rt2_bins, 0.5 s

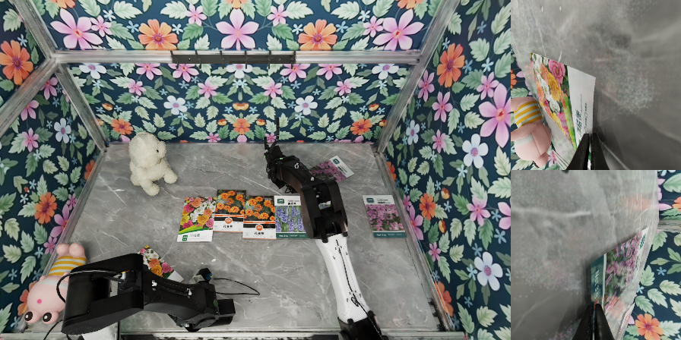R 551 -261 13, 38 -70 -61, 29 -53 79, 4. L 133 190 14, 47 57 -68, -45 -51 -74, 4. Camera -118 -56 885, 63 0 -77, 0 -100 0

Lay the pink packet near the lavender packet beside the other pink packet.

0 130 127 132 127 126 128 255 129 127 132 127 127 127 255
